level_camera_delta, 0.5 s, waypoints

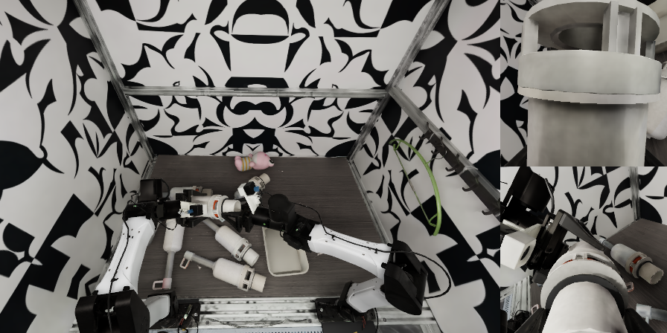R -44 628 350, -92 21 34, 40 33 86, 63. L -142 666 381, 79 47 40, 6 58 -81, 72. Camera 900, 3 76 65, 100 -4 0

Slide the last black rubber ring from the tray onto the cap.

R495501503499500501490 L500500501500500500485
